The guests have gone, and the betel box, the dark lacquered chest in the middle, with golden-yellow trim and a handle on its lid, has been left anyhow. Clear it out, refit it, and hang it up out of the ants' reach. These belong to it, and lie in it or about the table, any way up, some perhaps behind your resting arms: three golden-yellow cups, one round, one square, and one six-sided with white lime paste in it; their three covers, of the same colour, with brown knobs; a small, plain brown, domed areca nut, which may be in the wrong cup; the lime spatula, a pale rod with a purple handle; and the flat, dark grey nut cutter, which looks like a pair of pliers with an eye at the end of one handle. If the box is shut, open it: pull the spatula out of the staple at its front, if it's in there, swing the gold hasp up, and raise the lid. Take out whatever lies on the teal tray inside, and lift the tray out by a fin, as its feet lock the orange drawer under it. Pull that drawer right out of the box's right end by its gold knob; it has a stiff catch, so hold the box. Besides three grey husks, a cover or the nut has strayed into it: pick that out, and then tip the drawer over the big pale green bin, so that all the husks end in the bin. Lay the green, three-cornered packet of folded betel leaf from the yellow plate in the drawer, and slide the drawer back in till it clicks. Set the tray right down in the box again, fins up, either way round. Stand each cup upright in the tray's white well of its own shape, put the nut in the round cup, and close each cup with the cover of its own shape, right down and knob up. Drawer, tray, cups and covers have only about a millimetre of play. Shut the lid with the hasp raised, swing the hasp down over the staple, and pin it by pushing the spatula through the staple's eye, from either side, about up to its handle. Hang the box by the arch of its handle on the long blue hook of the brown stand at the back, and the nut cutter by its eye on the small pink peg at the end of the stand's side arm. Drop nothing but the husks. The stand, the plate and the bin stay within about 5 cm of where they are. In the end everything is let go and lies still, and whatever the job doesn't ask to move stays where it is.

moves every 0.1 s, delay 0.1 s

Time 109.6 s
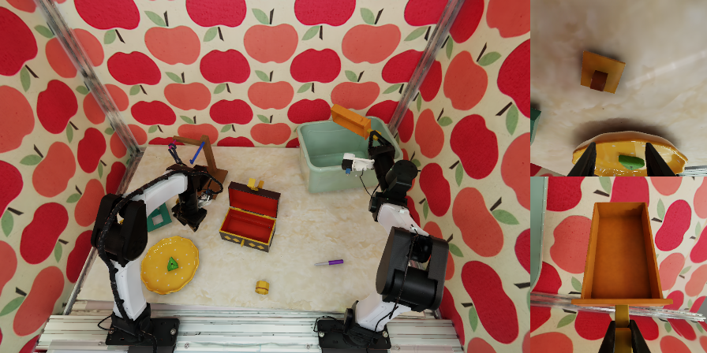C553 R582636396491482598467408480014 L431709351484597483589506455042

R477520472471493519490 L494487480518471496500
R475519470471492520490 L494489480518470496500
R474518468471492520490 L495491480518470496500
R472515468472491520490 L494495480517470495500
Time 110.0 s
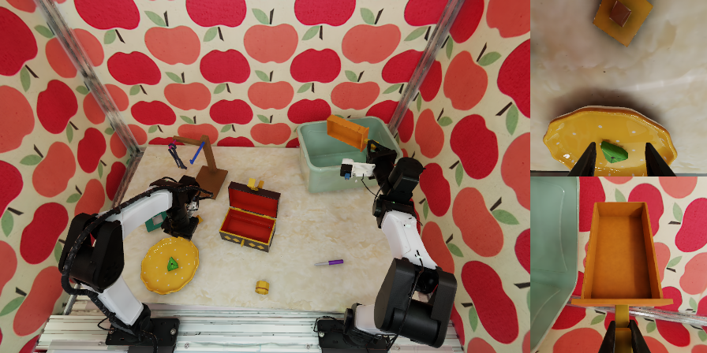C553 R578640388491505599483402503014 L428707341489599491598509480042

R471510467473491520490 L494498479517471495500
R470504466475491520490 L494499480517471495500
R469503464475491520490 L494500480517470495500
R470507466477491519490 L495500482516473496500
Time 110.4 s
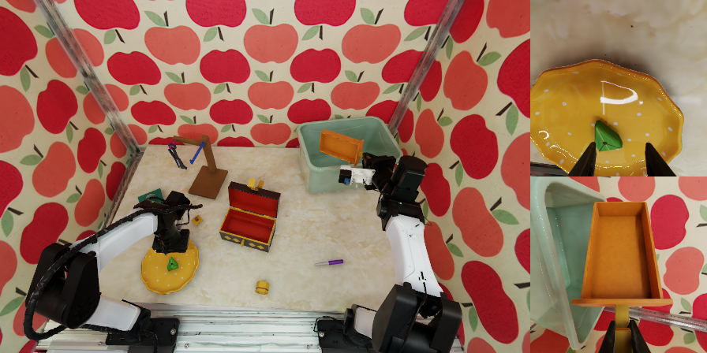C553 R574644380485527595498404527014 L424708329492600500599508508042

R472511469479491518490 L495500485514477497500
R474512472482492516490 L495500489511481499500
R478507477486493514490 L496499494510485500500
R480500480491494511490 L496499497508489500500
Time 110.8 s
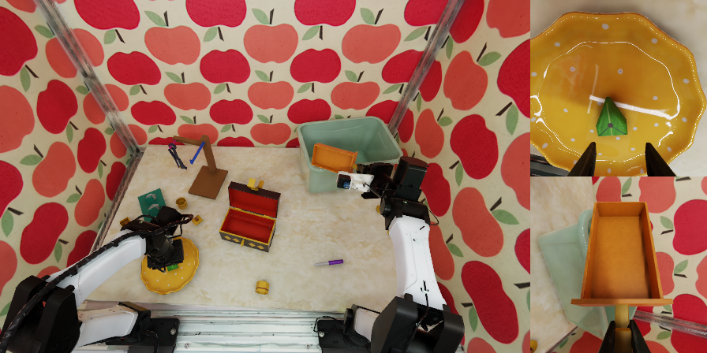C553 R569652372477545586510413548014 L422709321494600507595504530042

R482495483494494510490 L497498500507492500500
R483492485496494509490 L497498501507494500500
R484493487497495508490 L497498501507495501500
R484493488497495508490 L497498501506496501500
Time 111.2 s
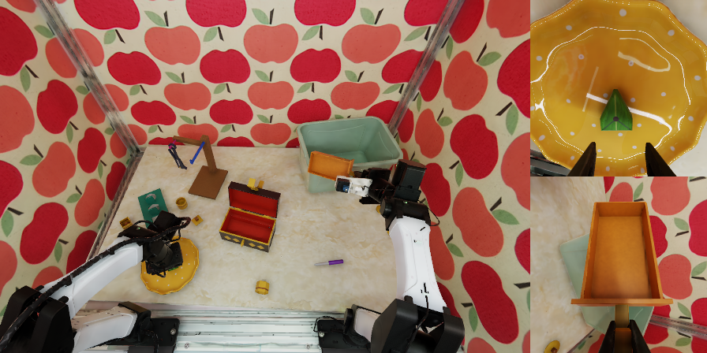C553 R567654370474549583513417554014 L422709319494599509593502536042

R484494488497495508490 L498498501506497501500
R485495488497495508490 L498498502506497501500
R485493489498495507490 L498498502506498501500
R485492490499495507490 L498497505505498501500
